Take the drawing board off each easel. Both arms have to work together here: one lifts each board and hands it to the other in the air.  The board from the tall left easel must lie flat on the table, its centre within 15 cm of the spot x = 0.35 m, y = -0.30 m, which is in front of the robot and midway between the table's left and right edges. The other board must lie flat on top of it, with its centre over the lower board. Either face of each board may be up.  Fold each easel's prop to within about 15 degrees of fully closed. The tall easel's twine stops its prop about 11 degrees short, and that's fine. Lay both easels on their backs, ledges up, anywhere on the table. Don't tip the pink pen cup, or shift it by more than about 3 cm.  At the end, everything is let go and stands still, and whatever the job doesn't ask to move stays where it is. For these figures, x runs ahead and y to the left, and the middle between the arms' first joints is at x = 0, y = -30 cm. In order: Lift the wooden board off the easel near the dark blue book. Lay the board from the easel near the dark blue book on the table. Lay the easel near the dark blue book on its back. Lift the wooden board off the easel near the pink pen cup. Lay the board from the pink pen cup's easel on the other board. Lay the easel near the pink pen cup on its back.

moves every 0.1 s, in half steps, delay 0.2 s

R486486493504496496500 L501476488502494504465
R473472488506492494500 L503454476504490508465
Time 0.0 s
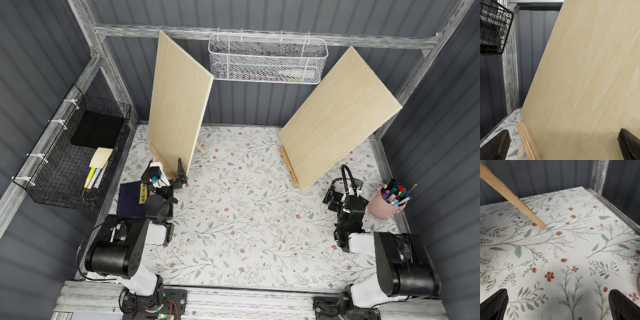C555 R597720365526538589595508469091 L433689375492483598599491507091

R448446475513484487500 L528420470503484518482
R426422470519478481500 L552402469500480526500
R426426470519480481500 L563418486490478531500
R440440476517484481500 L554440505484476533500
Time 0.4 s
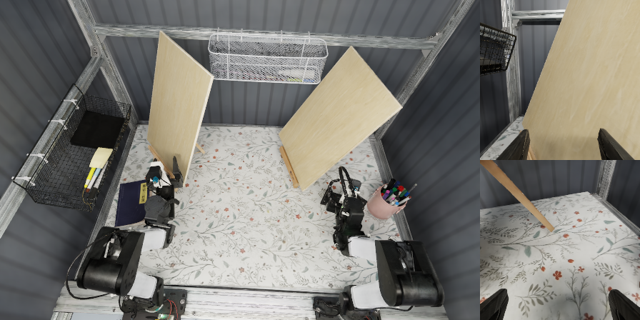C555 R589713362520531593597506477091 L439677370491477597600496508056

R452458477513490481500 L545464515478474533500
R471476482507494486500 L527488514478480527500
R455456479513492483500 L537458514480478529500
R438438474519488483500 L551428517482474535500
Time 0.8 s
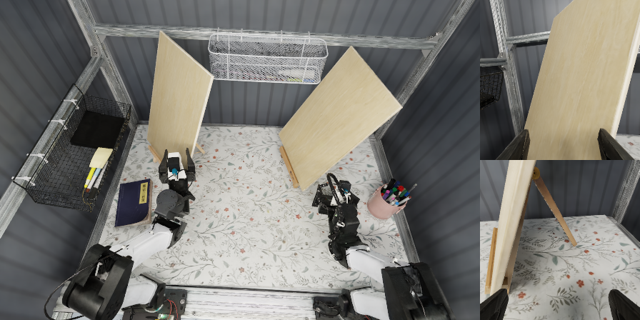C555 R579705359512522597599500488091 L450666370488478597599509514056

R428434472521486483500 L563410518486476535500
R440444476517490483500 L559426518484478535500
R455456481515494485500 L545462521478478535500
R471462486511498489500 L533486520478480531500
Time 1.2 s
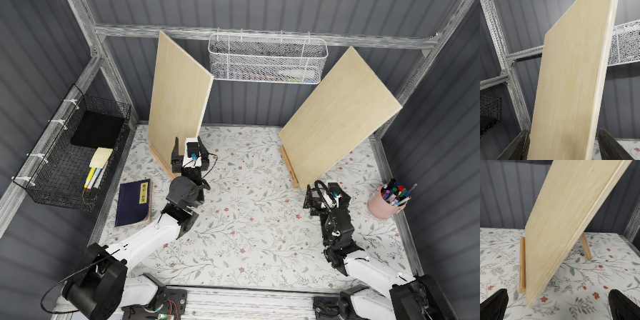C555 R567696356503513599600494498091 L461651372483479596596520521056

R455444483517494489500 L549460521480480533500
R436424476523490489500 L566434526482478537500
R447432481521492491500 L553442521486484529500
R478442493518500497500 L523474511487488521500
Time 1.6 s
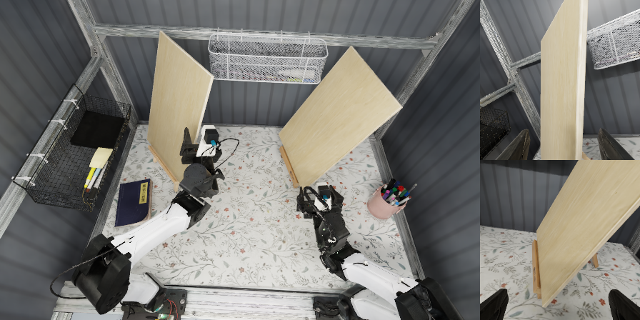C555 R558693352496509600599487505091 L470643376477483596590535527056

R504456502514508501500 L496508502489490515500
R506464504510508503500 L494510502491492511500
R506464504510506503500 L496504502494496506500
R502466504510504505500 L498504504496496504500
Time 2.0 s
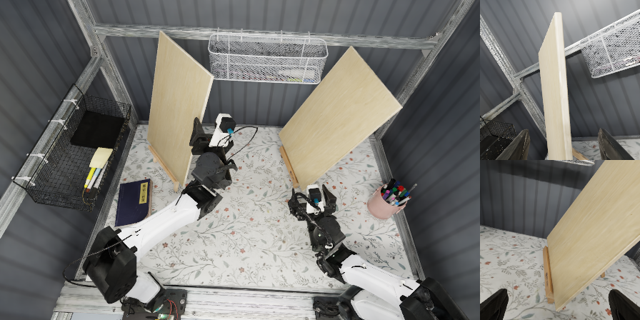C555 R554690351495505600598484506091 L473640377475484596586542529056

R502472502508502504500
R500482500506500504500
R500490500 L500496502
L500494500
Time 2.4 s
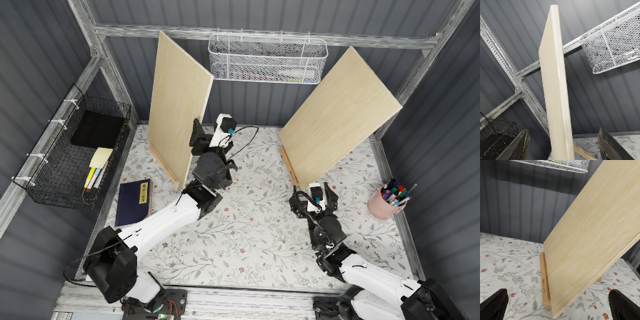C555 R555686351497501600599485503091 L473641377474486595584545530056

L500496500
hold
hold
hold
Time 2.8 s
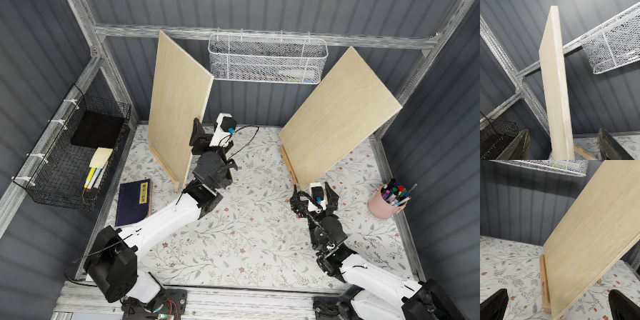C555 R555685351497501600599485503091 L473640377474486595584545530056

L503490524506488498500
L507480548512476493500
L496474568516470493500
L478476567516470493500
L468474540514478495500
L466468528514484495500
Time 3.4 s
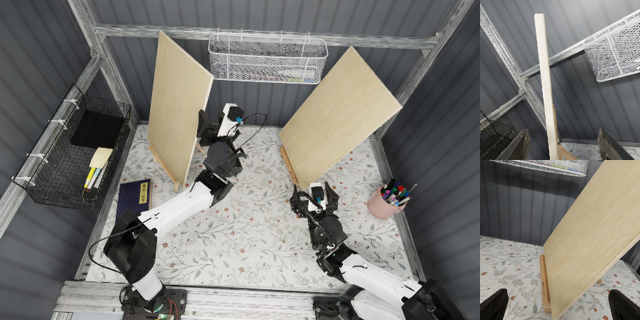C555 R555685351497501600599485503091 L475639388462482591580542542056

L471472524510490495500
L474478530508492498500
L478490529504494500500
L486498525
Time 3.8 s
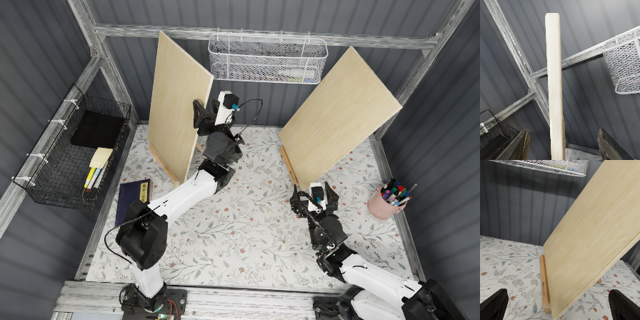C555 R555685351497501600599485503091 L470634393454478586578537551056

L493498522502498502500
L495498520
L497498520
L495500520500500504500
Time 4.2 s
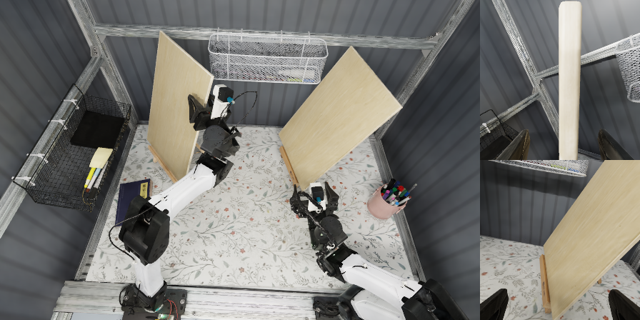C555 R555685351497501600599485504091 L467633396451477584576536554056

L497498522
L501500520
L505504514498502504460
L507504510498504504460
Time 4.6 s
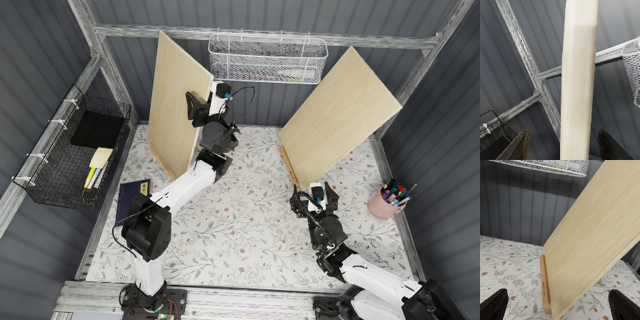C555 R555685351496501600599485504091 L465632398449477583575535556056

L509506509498504504463
L508506507498504504483
L506506508500504504491
L506504506500504504491
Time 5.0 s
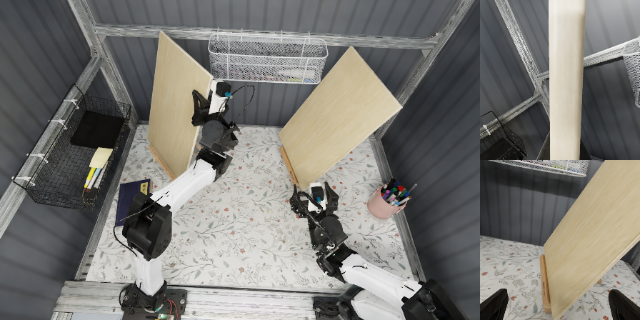C555 R555685351496501600599485504091 L465632399449477583575536556009

L506504506500504504491
L506504506
L506504506
L506504506
L506504506
L506504506
L506504506
L506504504
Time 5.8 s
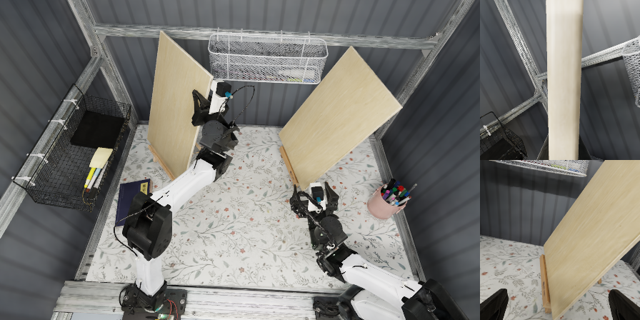C555 R555685351496501600599485504091 L465632399450476583575536556009

L504504504
L504504502
hold
hold
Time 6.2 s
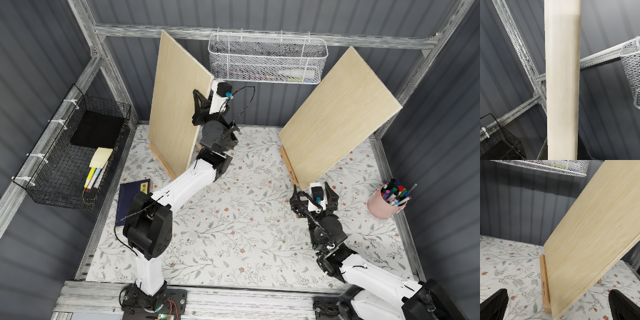C555 R555685351496501600599485504091 L466632399451475584575537555009

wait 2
L500484494504502498492
L501466490510504497492
L499450486514506497492
L499434480520508497492
L499428480522510499492
L501424478522510499492
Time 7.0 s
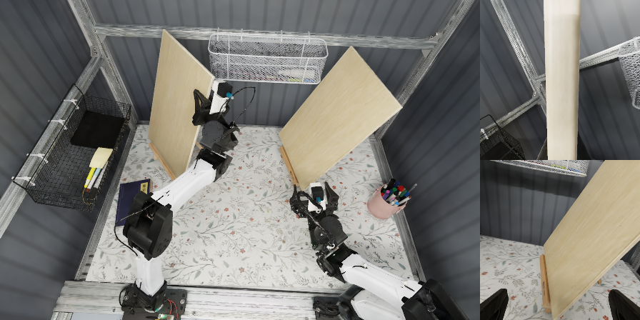C555 R555685351496501600599485504091 L466632400452475584575537554009

L501418480522510499492
L503412480522510499492
R500500500500500500465 L497404482518508497492
R500500500500500500465 L491398485516504495492
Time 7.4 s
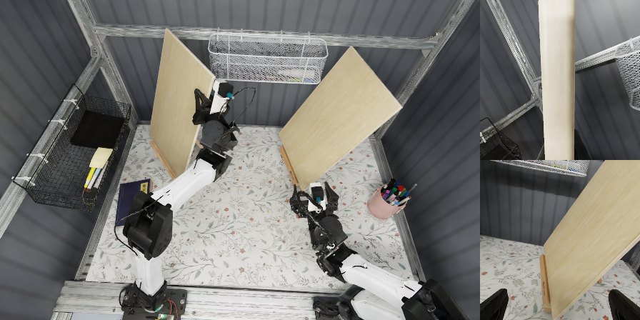C555 R555685351496501600599485504091 L467633400454475585576538553009

R500500500500500500481 L490384471514502493492
L491370450513500491492
R498498498 L491352424515500489492
L485354423519500487492
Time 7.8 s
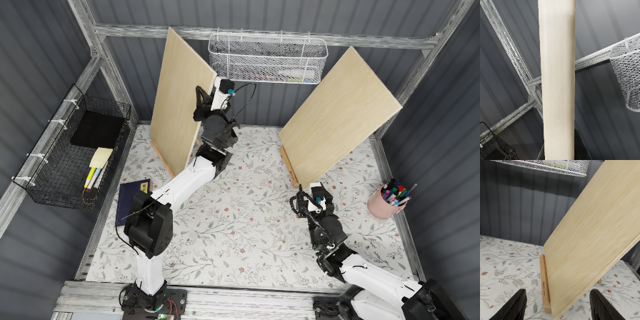C555 R555685351496501600599485504057 L468632403455478587576542550009

L479358423523498487492
L467362426525496486492
L460362428527494484492
L458362428527494484492
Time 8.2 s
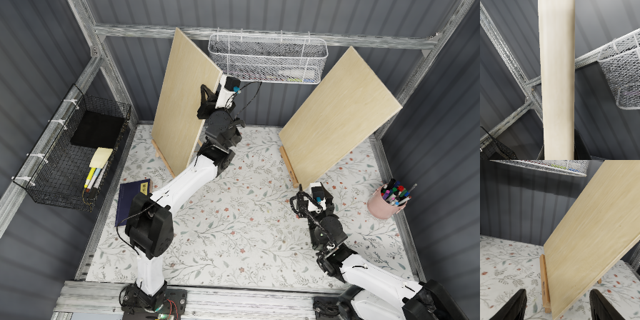C555 R555685351496501600599485504057 L471631403457480588576545547009

L458362428527494484492
L460366428527494484492
L462376434527496486492
L471380428521500487492
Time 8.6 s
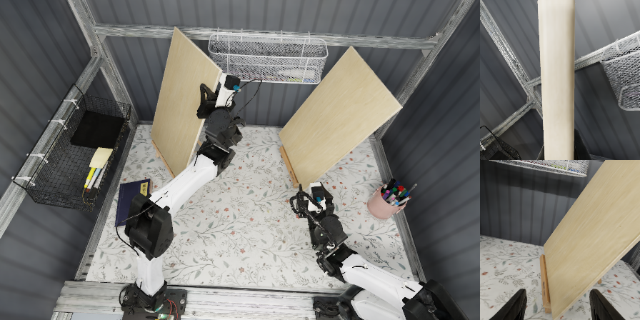C555 R555685351496501600599485504057 L470626400455480587576543549009

R500498500 L479416447515500489492
R496496498502498498500 L497438452508502494492
R494492498 L514460459500504498492
R494490498502498498500 L528476468494506502492
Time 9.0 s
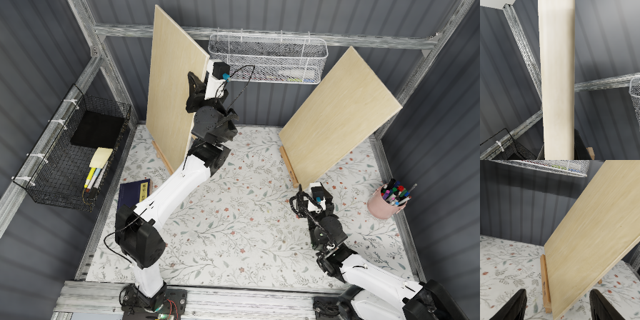C555 R554685351496501600599485504057 L465607388452473583578530555009

R494488496504496498500 L530472464494510502492
R494488496504496496500 L526464460496512502492
R492492496504496496500 L521456455496512502492
R492496496 L516470473496510504492
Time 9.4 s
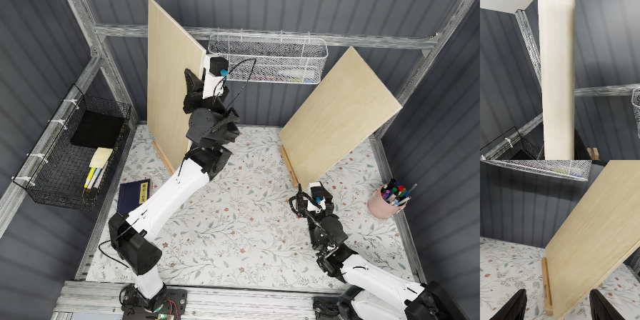C555 R554683351495499600599485505057 L467600379452475584580527554009

R492494496 L518472475498512504492
R492490496502496496500 L525476476498514506492
R492486496504496496500 L532474474496516508492
R494490498 L537488488497516510492
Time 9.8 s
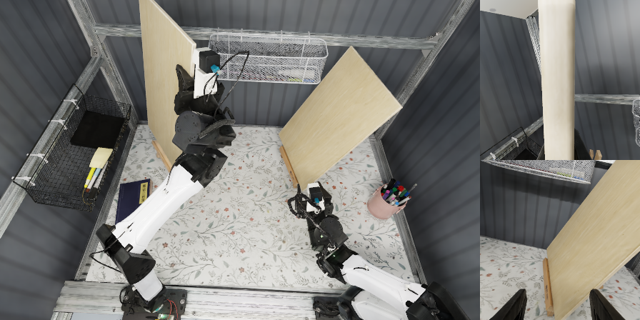C555 R552682350493498600598483506057 L464589369452475584582520554009

R492492496 L533482484500516508492
R490492497502496496500 L531478482500518508492
R490488495504494496500 L535470476502520508492
R490488495504494496500 L532462468506524506492
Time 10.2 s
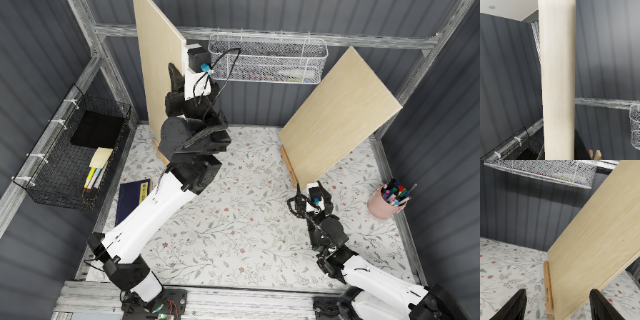C555 R551680350492497600598482508057 L463582361453475585585516551009

R488488493504494496500 L530460466508524504492
R484488493504492496500 L528462470508524505492
R483486491504492494500 L531466476510524505492
R481484491506492494500 L535468480512526505492
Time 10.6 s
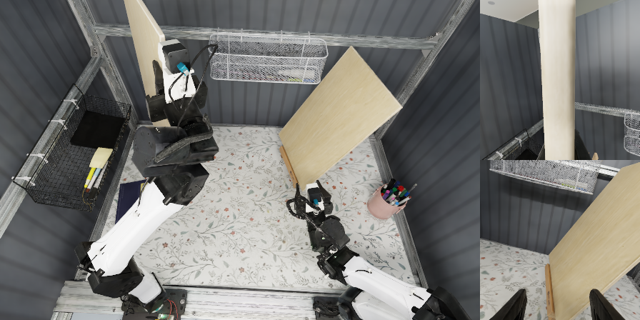C555 R550678349490495599598481509057 L458572349457474586589505546009

R481484489506492494500 L541472485512528505492
R479482489506490494500 L543470487516530501492
R477478487506490494500 L541470487518530499492
R477476487506490494500 L548474495520530497492
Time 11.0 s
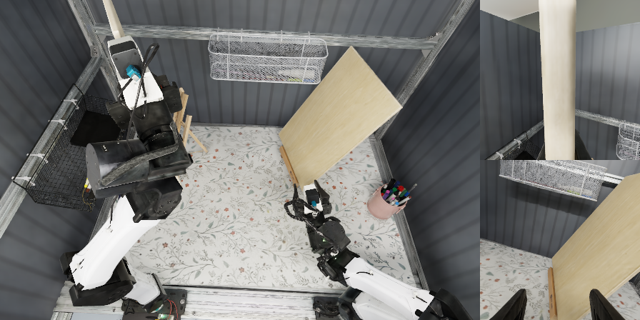C555 R548676347487493599597478512057 L450564338460472587592493540009

R471476484505490492500 L552480501521532491492
R467476482507488490500 L557484507525534484492
R457470481507488488500 L571500522525534478492
R455464481509490487500 L584516535522534475492
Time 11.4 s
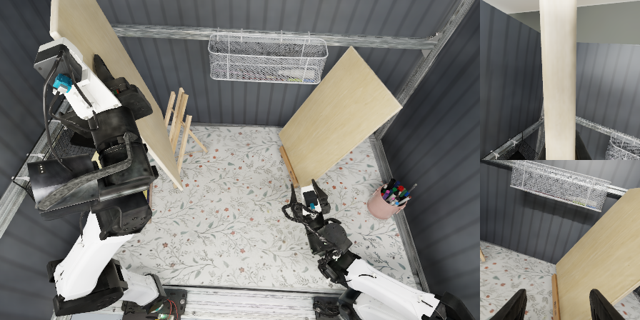C555 R543671344481489598596476516057 L441559330462470588592477532009

R451460481509492487500 L610540561519532477492
R471478490505498490500 L624540568513528489492
R488496499502502492500 L629534570510524499492
R486496499501504490500 L631544578510524499492
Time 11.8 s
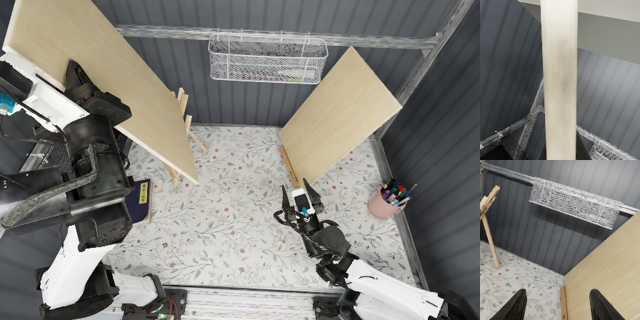C555 R535664340473484595593471522057 L438561328462471588588459524009

R484498499502502492500 L621538573510522499492
R471484488504498492500 L625552584510520497492
R469476478505498492500 L624560593512522495492
R475480482506498494500 L615552585514520495492
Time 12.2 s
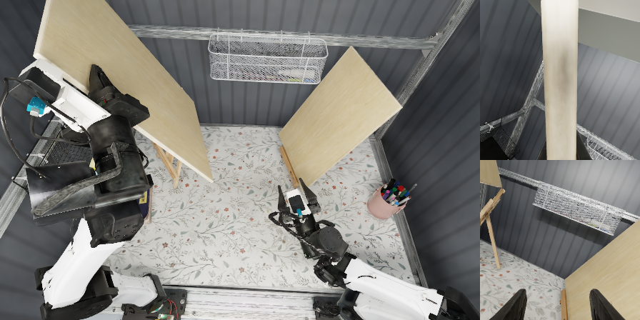C555 R532662339472484595592467522057 L442565332463472589587457523009

R483488489504502494500 L609544577514522495492
R481486489504502492500 L605544580516524493492
R467474482505498490500 L606554594515524491492
R471476486505498492500 L608550588516524495492
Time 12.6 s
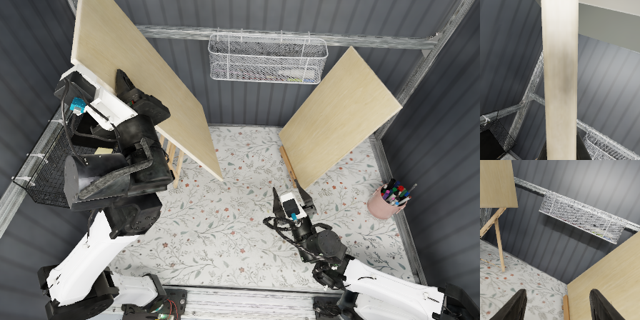C555 R528659336470483594591464523057 L447571337461474589586455525009

R475482489503500490500 L612550589514528497492
R472492500501502488500 L620556593514530497492
R476498501501502490500 L609546583516530495492
R472498508499502488500 L614556589512530495492
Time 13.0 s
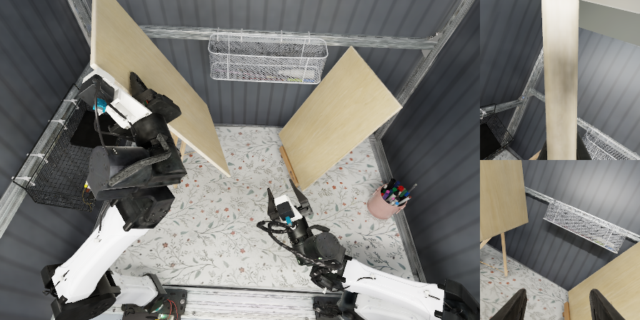C555 R523653333467481592589462524057 L450577343460475588585455526009

R477502509499502488500 L612558587512530493492
R473498512499502490500 L612560587510530493492
R477504511499502490500 L609560583508530494492
R479508511499502490500 L603558576506530494492
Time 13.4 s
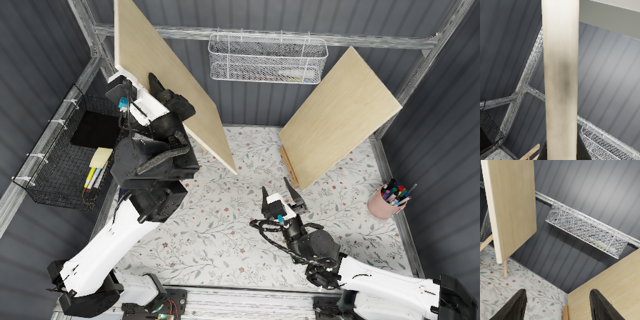C555 R520651334467481592588458523057 L456582350463475590587456524009

R483510511500500492500 L595554570508528494492
R485508511500500494500 L584550563507526492492
R487508509 L578546557507524490492
R487506509 L573542554507524488492
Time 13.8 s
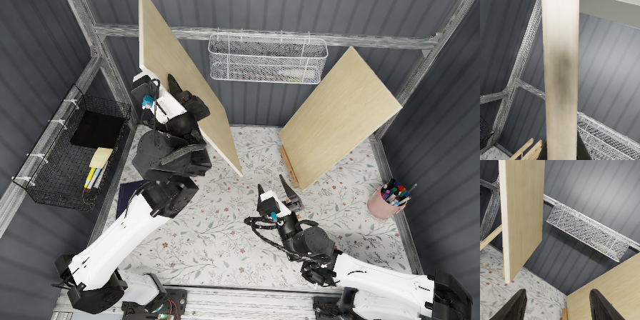C555 R517651335467482593587456523057 L462586354468476592589459520009

R489506509500500494500 L571540552507524488492
R489506509 L571542552507522488492
R489506509 L571544552505522488492
R489510509 L567544550505520488492
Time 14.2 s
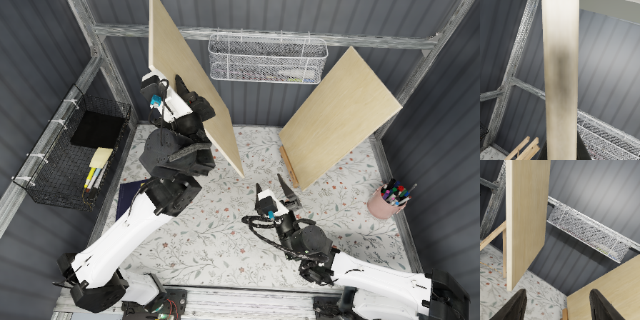C555 R516651335467482593587455522057 L465587356471476593590461518009

R491512509 L563540546505520486492
R492512506 L557538543507518486492
R494510506 L553534541507516484492
R494508506 L551532541507516484492
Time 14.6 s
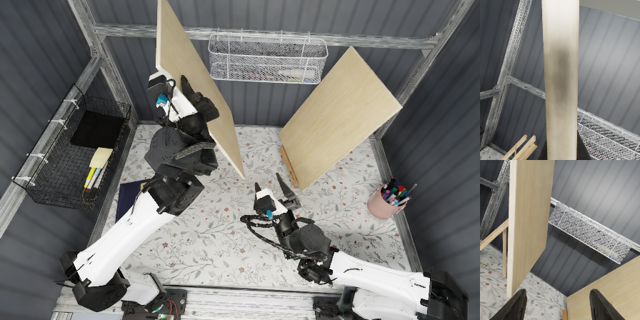C555 R516651336467482593586455522057 L467589357474476594591462516009

R494508506 L548530539509514481492
R494508504 L544528533509514481492
R496506502 L531518522509512481492
L508500505509508479492
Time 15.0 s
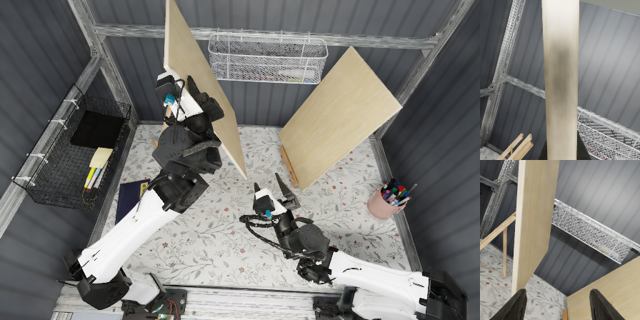C555 R515652336466483593586454523057 L472593362477477595592464513009

L487480491511504477492
L475474484511500477492
L473476484507496484492
L475480486503496490492
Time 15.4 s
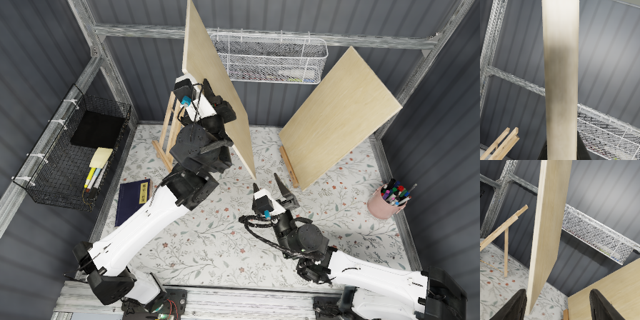C555 R514652336465483592585454523057 L477596364481476595591460508009

L479484487502496494492
L479486487502496496492
L481486489
L483490491
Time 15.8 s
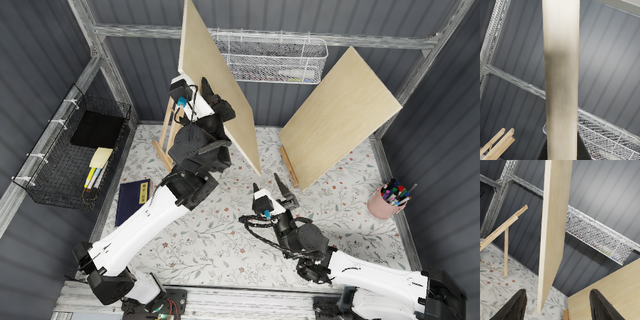C555 R515652336466483592585454523057 L476595364481475595590457507009

L488492495
L496498498
hold
L506504504
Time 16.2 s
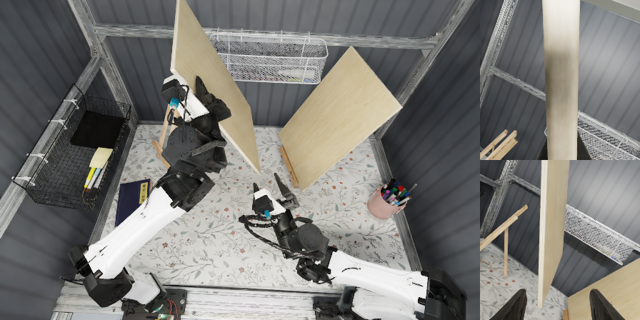C555 R515652336466483592585454523057 L473593362478474594589454508009

L506504504
L506504504
R479500521504504504500 L506504504
R461500545508508507500 L506504504
R457494547511510509500 L506504504
R459476549517510515500 L506504504
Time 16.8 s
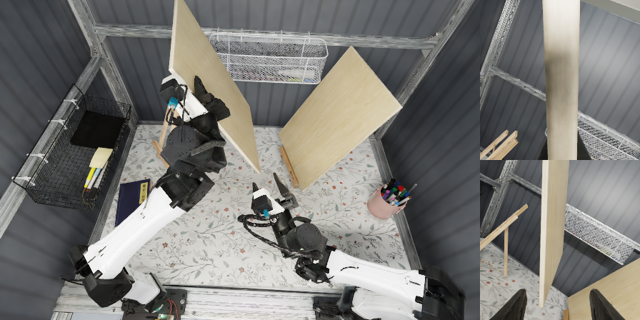C555 R511655339467484593585452522057 L473593362478474594589455508009

R463456548523512523500 L506504504
R471454544522510525500 L506504502
R479454549517508519500 L506504502
R491450551513504517500 L506504502
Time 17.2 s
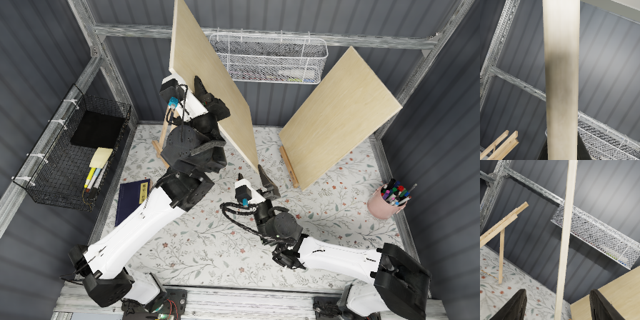C555 R502657349472478593587452515057 L473593362478474594589455508009

R495448544511502515500 L506504502
R492460539507500510500 L506504502
R486476531502496506500 L504504502
R484482533500496504500 L504504504
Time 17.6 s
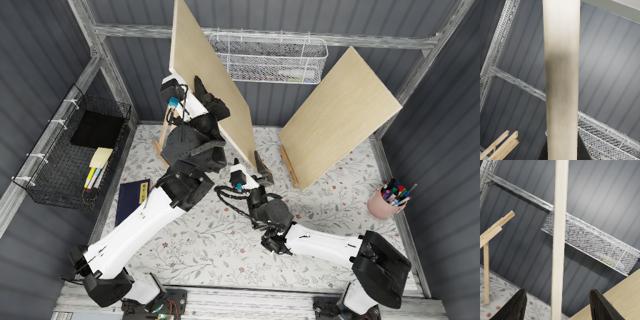C555 R502651357477472593589456509057 L473593362478474594589455509009

R486490529 L504504504
R485494523 L504504502
R485496519 L504504502
R485494517 L504504504
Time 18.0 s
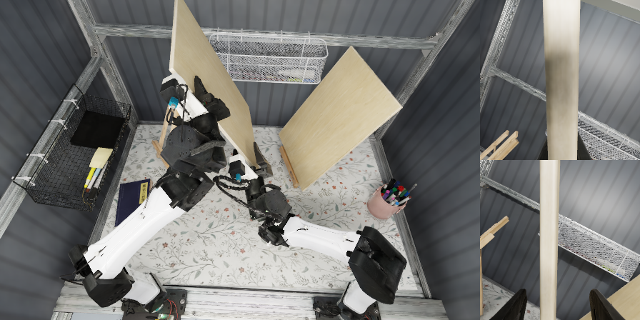C555 R501648362477472593590457509057 L473593362478474594589455509009

R487492519 L504504504
R489494519 L504504502
R489494517 L504504502
R491496511500496504460 L504504502
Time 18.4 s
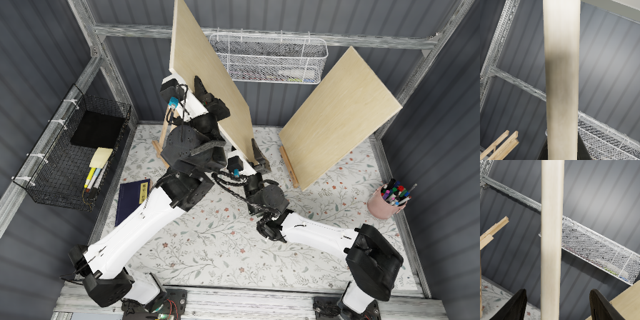C555 R500648364476472593590456510057 L473593362478474594589455509009

R492496504500496504460 L502504504
R492498502500496504463 L504504502
R494498502500498504483 L504502502
R498496502500500504492 L504504502
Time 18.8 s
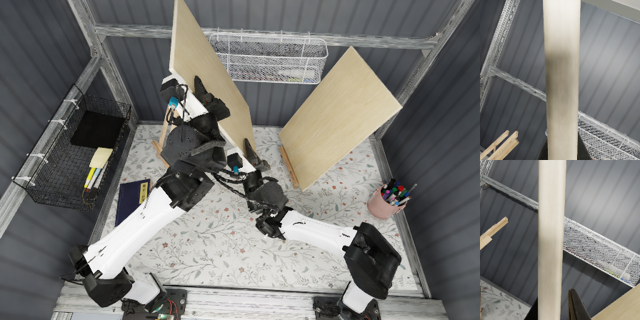C555 R499648365475472593590457511009 L473593362478474594589454508009

R496498500500500502492 L504504504
R496498500500500502492 L504504504
R496498500 L504504504
L504504504
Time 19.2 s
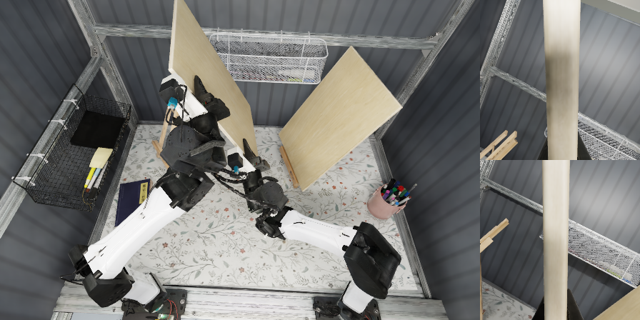C555 R499647366475471593590458511009 L473592362478474594588454508009

L504504504
L504504502
L504504502
L504504502
L504504502
L504504502
R508468494507498510492 L506518508492498506492
R515440485515496519492 L511530511489496511492
R515440485515498519492 L511530511489496511492
R523416479522496525492 L513542515485496515492
R528392472528496532492 L515554519481494519492
R530392470528496534492 L515558519481494519492
R528392468528494534492 L515560519479492521492
R530390470528496534492 L517562511479494521540
